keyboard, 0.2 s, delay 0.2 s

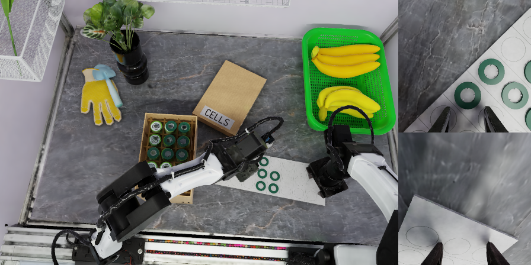R 359 883 154, -1 100 -10, 36 -9 -93, 50. L 149 878 225, 40 88 25, 56 -2 -83, 38. Camera 901, 0 94 34, 100 0 0

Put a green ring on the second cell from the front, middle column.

L> a1 f1 w1
